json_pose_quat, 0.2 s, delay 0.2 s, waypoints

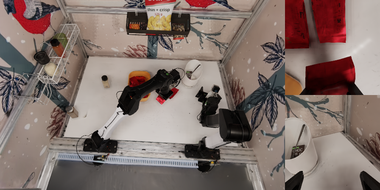R 362 -359 133, 94 -28 -17, -30 -95 -8, 85. L 338 -75 68, 6 -8 -99, -70 -72 2, 42. Camera -188 40 974, 51 3 -86, 6 -100 0
{"right": {"position": [0.362, -0.359, 0.133], "rotation": [0.067, 0.752, -0.142, 0.640], "gripper": 0.085}, "left": {"position": [0.338, -0.075, 0.068], "rotation": [0.026, 0.926, -0.374, 0.045], "gripper": 0.042}}

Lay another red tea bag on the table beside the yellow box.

{"left": {"position": [0.329, -0.065, 0.016], "rotation": [-0.003, 0.924, -0.383, -0.014], "gripper": 0.056}}
